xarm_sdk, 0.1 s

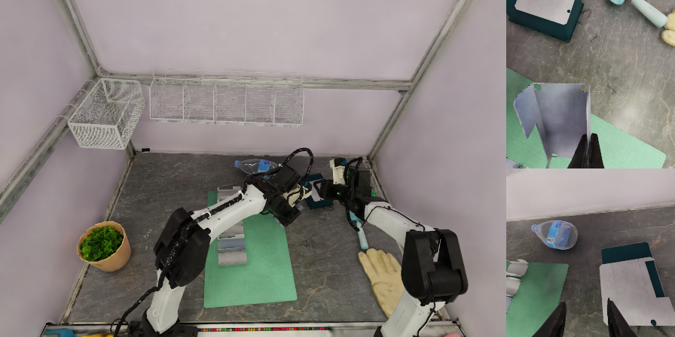R 507 -164 147, 70 45 -55, 31 -89 -34, 40. L 353 -46 156, 23 -47 -85, -79 -60 12, 1. Camera -95 85 881, 66 1 -75, 7 -100 6
right.set_servo_cartesian([506.9, -163.7, 146.6, -148.3, -50.0, -6.0])
right.set_gripper_position(365)
left.set_servo_cartesian([352.9, -46.4, 155.5, 171.9, -30.6, -48.9])
left.set_gripper_position(8)

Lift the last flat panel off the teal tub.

right.set_servo_cartesian([536.5, -171.8, 118.5, -160.7, -46.1, 4.0])
right.set_gripper_position(368)
left.set_servo_cartesian([323.3, -23.7, 165.3, 175.8, -28.0, -55.0])
left.set_gripper_position(0)
